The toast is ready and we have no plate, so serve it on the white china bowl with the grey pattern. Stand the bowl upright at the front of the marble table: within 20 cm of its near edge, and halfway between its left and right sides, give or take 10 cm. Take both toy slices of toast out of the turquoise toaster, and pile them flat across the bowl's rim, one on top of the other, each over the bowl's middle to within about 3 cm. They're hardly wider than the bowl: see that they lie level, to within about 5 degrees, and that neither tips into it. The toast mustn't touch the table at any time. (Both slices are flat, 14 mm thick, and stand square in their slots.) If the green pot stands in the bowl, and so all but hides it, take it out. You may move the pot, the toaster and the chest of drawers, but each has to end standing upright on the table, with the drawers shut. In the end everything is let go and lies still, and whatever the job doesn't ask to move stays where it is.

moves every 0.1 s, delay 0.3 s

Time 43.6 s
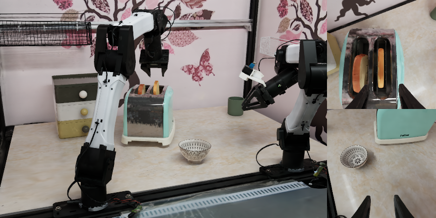C516 R568575530424563516520500598037 L492555567507582557599499489044

L498503499
hold
hold
hold
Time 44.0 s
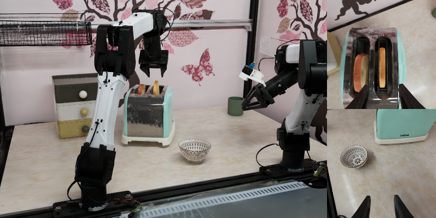C516 R568575530424563516520500598037 L491556566506583555599500489044

hold
L501506505501501500488
L501511511500501500488
L501511511500501500494
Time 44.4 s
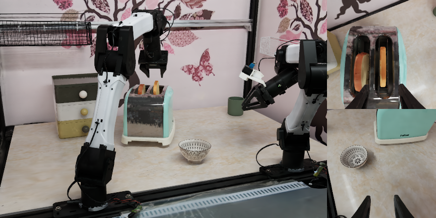C516 R568575530424563516521500598037 L491556566506583555599500489044

L501515512500500500494
L501511512502501500494
L502506511503501499500
L501508510
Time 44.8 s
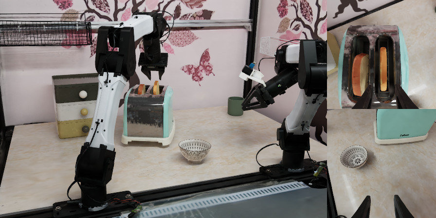C516 R568575530424563516521501598037 L491561568506585553599501488030

L501510509
L501512508
L502514507
L502514507
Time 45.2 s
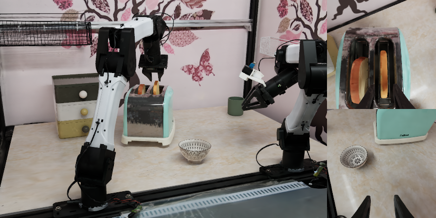C516 R568575530424563516521500598037 L491561570507583555599500487027

L501514508
L501511507
L501508505
L501506504
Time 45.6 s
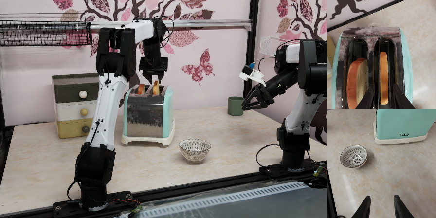C516 R568575530424563516521500598037 L491564572507584554599500487027

L501505503
L500505502
L501505502
L500504502
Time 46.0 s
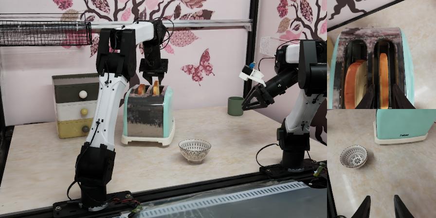C516 R568575530424563516521500598037 L491565572507583555599500487027

L500501502501500500473
L500501501501500500473
L500501500500500500491
L499500499499499500490
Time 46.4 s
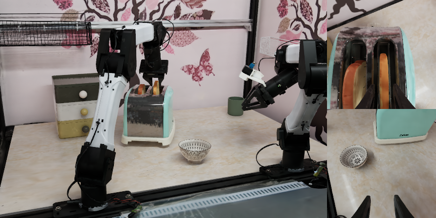C516 R568575530424563516521500598037 L491566573507583555599500487010

L499500498499499501490
L499500498
L500500498
L500500498
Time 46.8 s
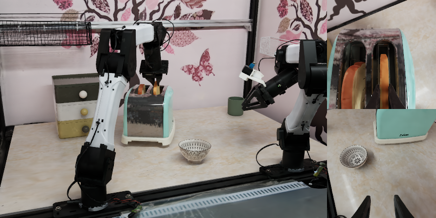C516 R568575530424563516521500598037 L492566573507583556599500487011

L500500498
hold
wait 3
L500485497502500500490
L499470494505500499490
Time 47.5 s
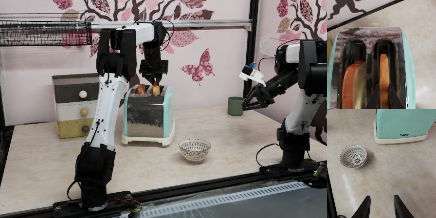C516 R568575530424563516521500598037 L491566573507583555599500487011

L498451490508500499490
L497436487511500499490
L496421480515500498490
L495414473518500498490
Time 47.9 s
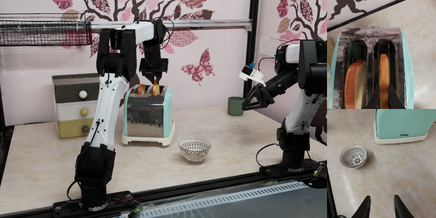C516 R568575530424563516521500598037 L491563572507583555599500488011

L495434475515500498490
L500443467514500494490
L504453460512500490490
L511468455507501485490
